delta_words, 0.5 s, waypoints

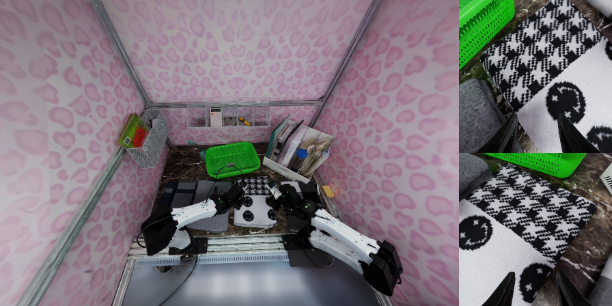R 217 797 328, -38 74 55, 82 0 57, 45. L 40 803 334, 41 76 50, 77 1 -64, 46. Camera 898, -2 77 64, 100 2 0

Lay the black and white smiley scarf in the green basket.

R down 39 away 6 tipnear 1 ccw 2 tipright 1 close 1 L down 36 away 3 ccw 2 close 1
